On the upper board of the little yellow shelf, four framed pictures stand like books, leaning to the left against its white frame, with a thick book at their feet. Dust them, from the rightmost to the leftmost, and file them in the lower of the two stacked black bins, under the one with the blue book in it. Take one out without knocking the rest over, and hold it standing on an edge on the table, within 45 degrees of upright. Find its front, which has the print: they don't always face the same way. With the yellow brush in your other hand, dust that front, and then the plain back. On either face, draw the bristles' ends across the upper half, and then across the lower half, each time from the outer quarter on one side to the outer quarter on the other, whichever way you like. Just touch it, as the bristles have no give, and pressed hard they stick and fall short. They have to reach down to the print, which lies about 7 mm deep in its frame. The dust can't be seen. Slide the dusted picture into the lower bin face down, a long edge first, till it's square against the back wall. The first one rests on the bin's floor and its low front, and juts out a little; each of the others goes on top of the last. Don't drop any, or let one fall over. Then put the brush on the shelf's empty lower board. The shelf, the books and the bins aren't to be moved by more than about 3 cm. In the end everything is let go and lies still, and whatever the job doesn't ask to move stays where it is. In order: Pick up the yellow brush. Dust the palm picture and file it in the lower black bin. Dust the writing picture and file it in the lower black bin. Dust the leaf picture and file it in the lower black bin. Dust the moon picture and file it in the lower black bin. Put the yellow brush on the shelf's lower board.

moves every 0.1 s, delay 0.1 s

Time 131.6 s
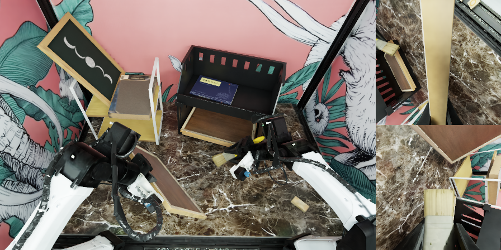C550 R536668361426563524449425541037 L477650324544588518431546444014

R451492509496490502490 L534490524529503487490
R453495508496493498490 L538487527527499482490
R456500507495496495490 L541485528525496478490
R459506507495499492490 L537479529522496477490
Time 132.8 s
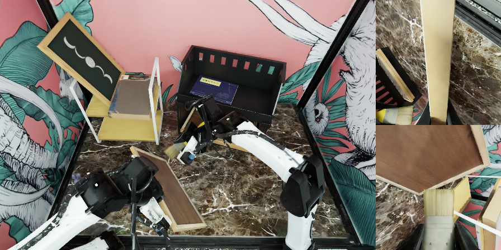C550 R493669371431572508434433534037 L481670321542587526426550455014

R481508506500503496490 L514488513507500492490
R483510503499503496490 L513490512506500493490
R486509503498503496490 L511493511505500494490
R490507505499503497490 L510495510505500495490
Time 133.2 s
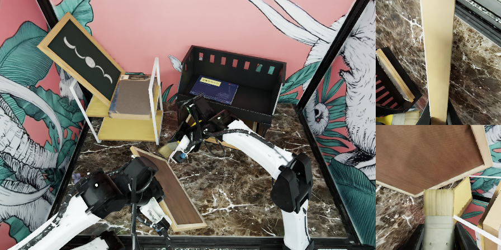C550 R488670372432573508433434535037 L481670321542587526426550455014

R492505505499503497490 L510496509504500495490
R493505504499502497490 L509498508503500496490
R492505504499502497490 L508500508503500497490
R492506503499502497490 L507502507502500498490
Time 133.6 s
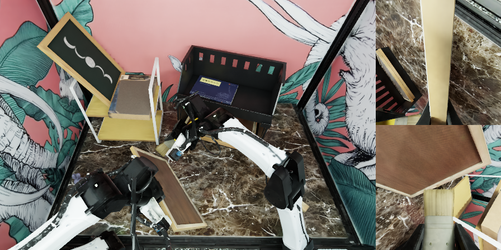C550 R485670375432573509433434535037 L481670321542587526426550455014

R494507501498502497490 L507502507
R496507500498502497490 L506502507
R498507499499502498490 L506502507
R499507499499502498490 L506502507
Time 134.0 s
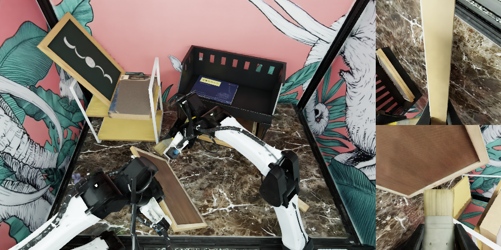C550 R483670376433573509433435535037 L481670321543587526426550455014

R499506498499502498490 L507502506
R499507498499502498490 L507502506
R499506499 L506502507
R500506499 L506502507
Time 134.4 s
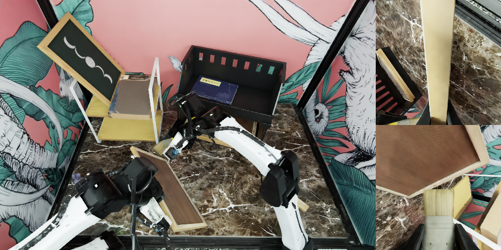C550 R483670375433574509433435536037 L481670321543587526426550455014

R501505500 L506502507
R501505500 L507502506
L507502506
L506502507
